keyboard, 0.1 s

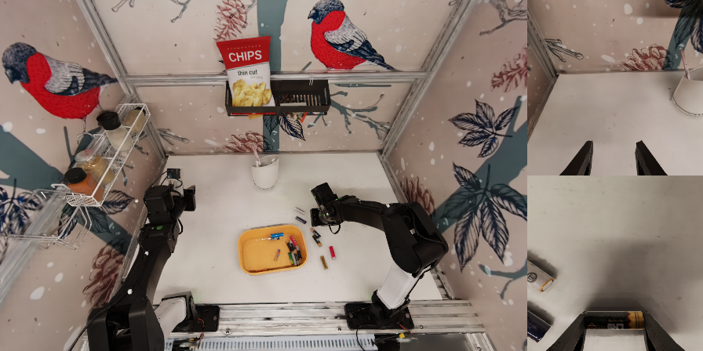R 227 842 454, 2 94 35, 100 -4 6, 49. L -274 644 472, 5 39 92, 100 -1 -5, 37. Camera 858, -1 77 63, 100 1 0

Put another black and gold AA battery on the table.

R> f1 z13
